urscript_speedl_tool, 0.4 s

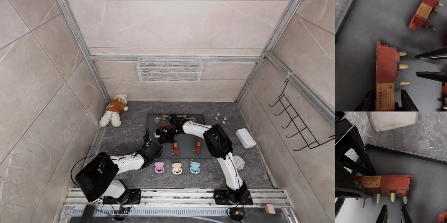R -44 852 443, -73 64 -23, -28 2 96, 17. L -78 867 386, 11 78 61, 91 -33 27, 36. Camera 902, 1 77 64, 100 -1 0

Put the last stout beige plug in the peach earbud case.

speedl(in_tool([0.000, 0.000, -0.001, 0.00, 0.00, 0.00]), a=5) # right
rq_move(209) # right
speedl(in_tool([0.000, -0.002, -0.001, 0.00, 0.00, 0.00]), a=5) # left
rq_move(154) # left
